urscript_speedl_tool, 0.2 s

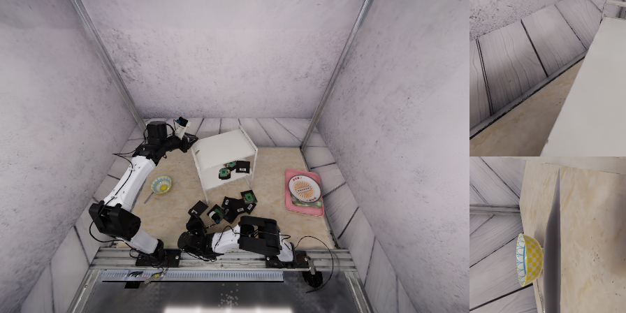R -207 792 302, -36 28 89, 23 95 -21, 5. L -201 521 581, 64 35 68, 73 0 -69, 12. Camera 893, 0 75 66, 100 0 0

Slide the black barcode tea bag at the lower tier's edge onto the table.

speedl(in_tool([0.012, 0.027, -0.016, -0.10, -0.16, -0.09]), a=5) # right
rq_move(255) # right
speedl(in_tool([0.000, 0.000, 0.000, 0.00, 0.00, 0.00]), a=5) # left
rq_move(220) # left
